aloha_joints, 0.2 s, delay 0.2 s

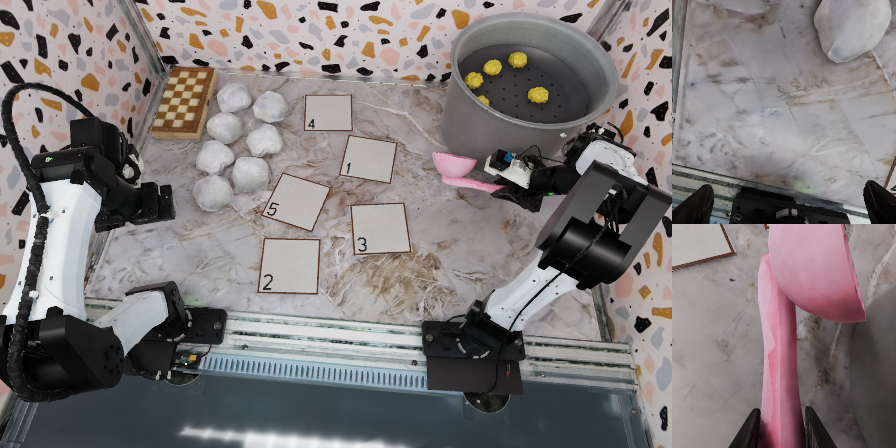R joints -31 99 66 -56 -38 -104, 315 -369 104, 33 52 -79, 93 -31 19, 28. L joints 13 57 55 -75 -1 -1, 173 347 170, 24 6 -97, 25 -97 0, 91. Camera -169 -36 844, 45 2 -89, 5 -100 0
[0.230, 0.996, 0.957, -1.302, -0.013, -0.018, 0.98, -0.540, 1.723, 1.149, -0.970, -0.660, -1.823, 0.30]

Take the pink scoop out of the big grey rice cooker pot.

[0.230, 0.996, 0.957, -1.302, -0.013, -0.018, 1.00, -0.531, 1.830, 1.039, -0.775, -0.738, -1.814, 0.19]
